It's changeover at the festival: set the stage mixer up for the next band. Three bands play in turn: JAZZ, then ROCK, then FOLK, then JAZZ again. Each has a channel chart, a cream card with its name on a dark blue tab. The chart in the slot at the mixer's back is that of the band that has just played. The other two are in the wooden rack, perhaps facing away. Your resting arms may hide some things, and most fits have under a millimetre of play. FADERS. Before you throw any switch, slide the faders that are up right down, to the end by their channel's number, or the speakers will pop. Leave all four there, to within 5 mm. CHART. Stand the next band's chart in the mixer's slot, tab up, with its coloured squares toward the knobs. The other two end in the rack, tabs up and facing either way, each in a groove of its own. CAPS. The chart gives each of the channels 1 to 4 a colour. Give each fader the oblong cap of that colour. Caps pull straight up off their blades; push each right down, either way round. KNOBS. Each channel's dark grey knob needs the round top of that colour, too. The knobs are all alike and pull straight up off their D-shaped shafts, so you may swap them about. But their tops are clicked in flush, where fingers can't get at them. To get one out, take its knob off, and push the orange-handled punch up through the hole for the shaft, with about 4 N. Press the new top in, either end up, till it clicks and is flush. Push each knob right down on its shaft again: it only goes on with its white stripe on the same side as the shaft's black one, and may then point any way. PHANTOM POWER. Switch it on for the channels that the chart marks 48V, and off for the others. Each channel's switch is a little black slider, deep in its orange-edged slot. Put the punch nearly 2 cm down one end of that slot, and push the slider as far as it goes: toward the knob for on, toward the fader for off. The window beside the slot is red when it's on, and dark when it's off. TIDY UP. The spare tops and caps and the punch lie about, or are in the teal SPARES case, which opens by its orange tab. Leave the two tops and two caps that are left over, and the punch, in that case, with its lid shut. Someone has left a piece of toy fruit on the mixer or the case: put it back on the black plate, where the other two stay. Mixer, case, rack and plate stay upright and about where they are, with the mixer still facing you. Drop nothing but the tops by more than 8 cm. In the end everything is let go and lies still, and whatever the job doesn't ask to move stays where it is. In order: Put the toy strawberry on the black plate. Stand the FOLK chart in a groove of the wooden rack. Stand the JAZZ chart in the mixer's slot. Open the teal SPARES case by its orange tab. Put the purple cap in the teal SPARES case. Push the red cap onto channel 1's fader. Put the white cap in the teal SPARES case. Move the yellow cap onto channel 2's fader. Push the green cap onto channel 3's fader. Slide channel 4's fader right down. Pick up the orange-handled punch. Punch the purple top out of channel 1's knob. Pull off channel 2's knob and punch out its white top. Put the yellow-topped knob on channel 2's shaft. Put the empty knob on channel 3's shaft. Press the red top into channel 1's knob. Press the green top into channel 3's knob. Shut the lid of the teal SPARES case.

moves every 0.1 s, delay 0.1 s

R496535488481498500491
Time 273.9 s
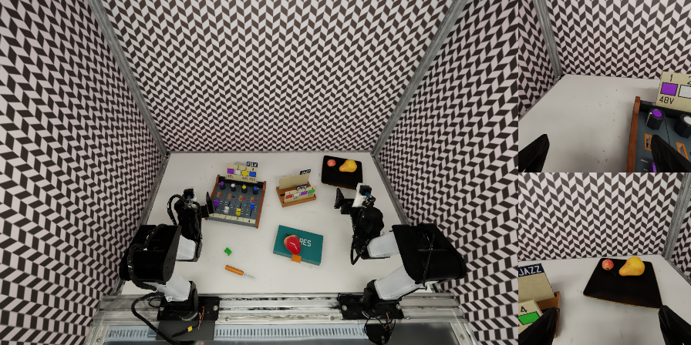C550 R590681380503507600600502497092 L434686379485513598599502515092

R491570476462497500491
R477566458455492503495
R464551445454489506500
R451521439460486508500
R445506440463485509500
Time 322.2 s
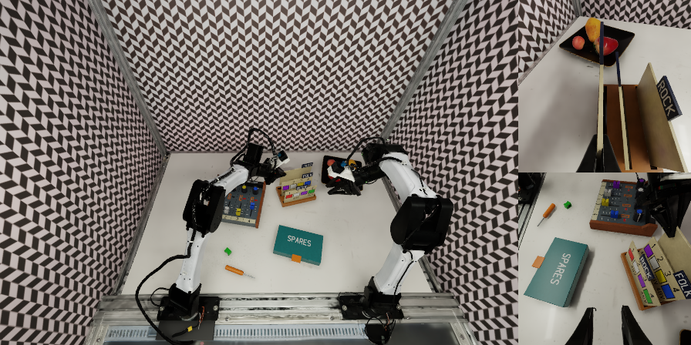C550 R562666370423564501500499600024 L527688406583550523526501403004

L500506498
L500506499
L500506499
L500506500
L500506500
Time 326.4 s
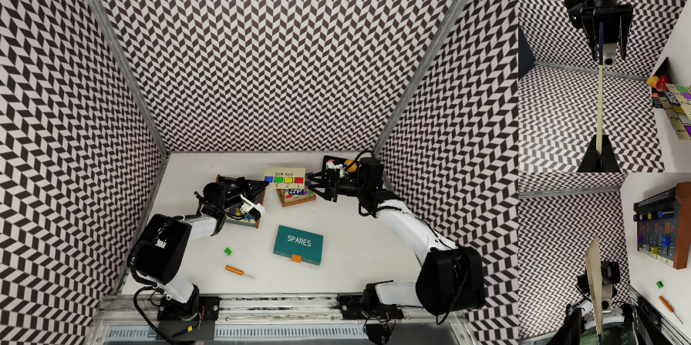C550 R541650367407521531518598488046 L507653368593486534517598495004

R499489501508501501500
R499491500507501500500
R499492500505501500500
R500496500503501500500
hold
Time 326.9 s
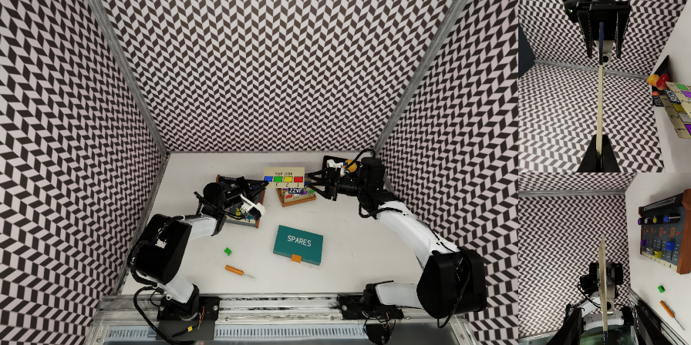C550 R541647367407518533517598494046 L506653368592486535517598495004

hold
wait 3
R498501501
R495500501500499499500
R492500502
R490500503501498498500
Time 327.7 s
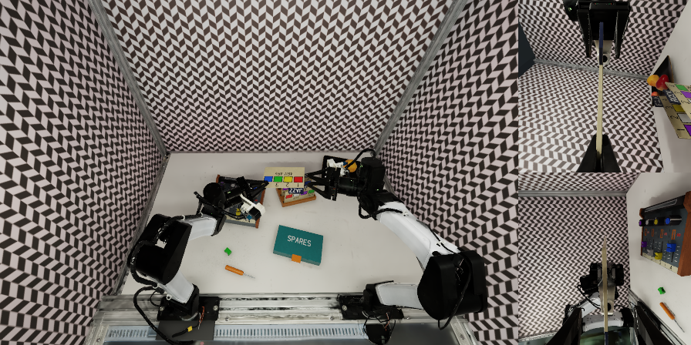C550 R540648367407518533517598495046 L506653368592486535518598494004

R487500506
R486501509
R489499509
R491497509
R491494510
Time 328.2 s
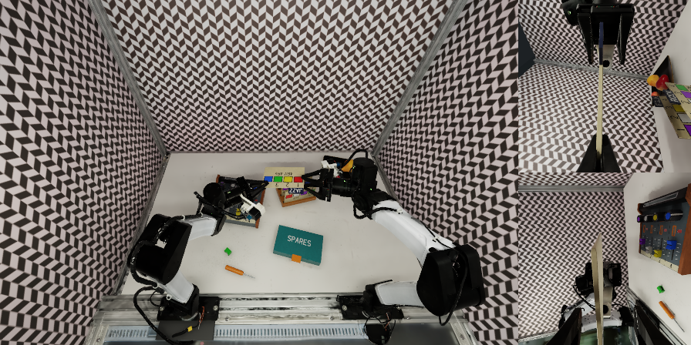C550 R536650367407520531519598493046 L506653368592486535518598494004

R490493510
R489494510
R492493509
R492494509
R492493509
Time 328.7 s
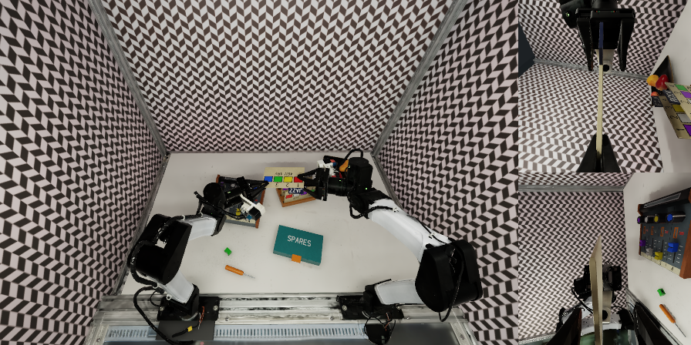C550 R533651368407521531520598494046 L506653368592486535517598494004

R493493508
R495493507
R497493507
R497493507
R498494505
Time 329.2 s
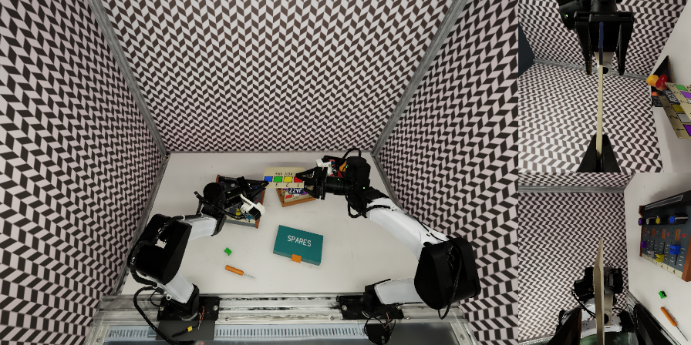C550 R531650369407520532520598494046 L506653368592486535517598494004

R499497502
hold
hold
hold
R500500500499500501460
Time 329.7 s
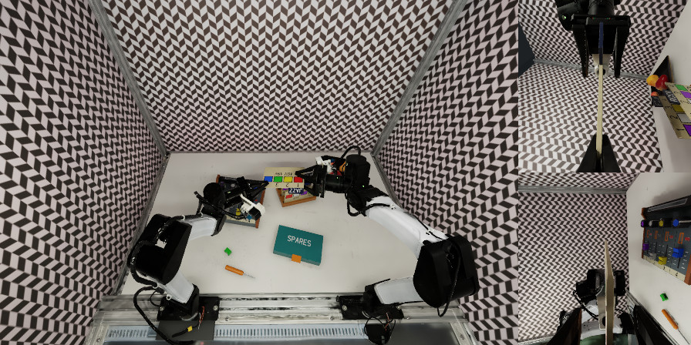C550 R531649370407520532519598496046 L506653368592486535517598494004

R500500500499500501460
R500500500500500501477
hold
hold
hold
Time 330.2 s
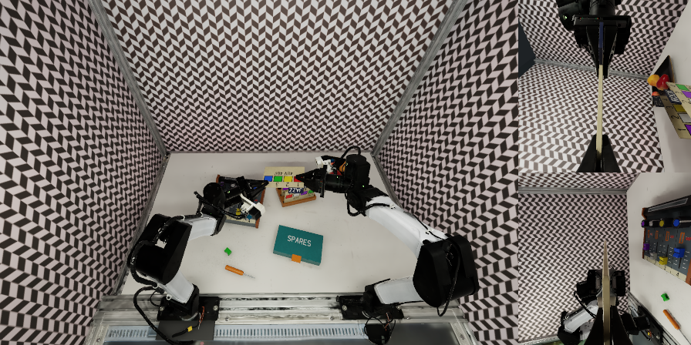C550 R531649371407519533519598495004 L506653369592485536518598494004

hold
hold
L500502499
L500502500
L500502500
L500502500
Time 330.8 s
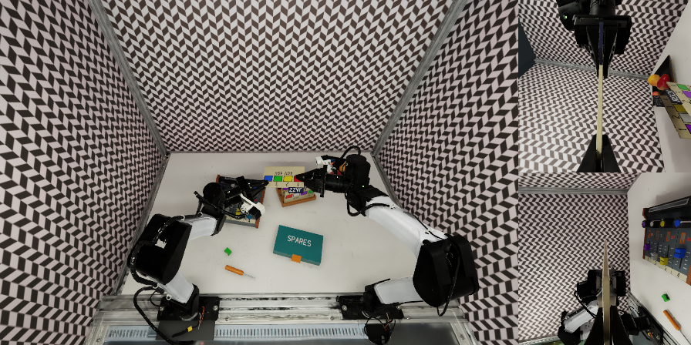C550 R531649371407519533518598495004 L506653369592485536518598494004

L500502500
hold
L499502500
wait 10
L500501500500500501521
L500501500500500501521
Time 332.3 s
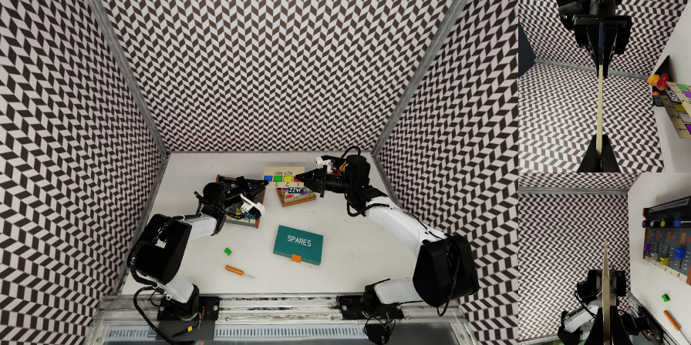C550 R531649371407519533518598496004 L506653368592486535517598494008

L500501500500500500516
hold
L500498500
L500497500
L494498498
L489499496
L480500493
